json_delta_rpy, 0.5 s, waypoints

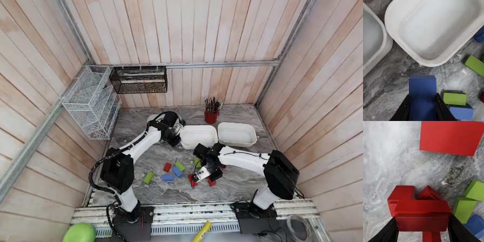R 173 -101 60, -1 -1 -100, 90 44 -1, 63. L 351 83 136, 28 -29 -92, -72 -69 0, 31. Camera -121 48 897, 63 0 -78, -3 -100 -2

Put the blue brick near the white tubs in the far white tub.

{"right": {"position": {"x": -0.9, "y": -1.5, "z": -12.0}, "rotation": {"roll": -1.4, "pitch": 0.5, "yaw": 0.0}, "grip": 0.23}, "left": {"position": {"x": 46.7, "y": 42.3, "z": 49.7}, "rotation": {"roll": 2.7, "pitch": 2.9, "yaw": 13.9}, "grip": 0.00}}
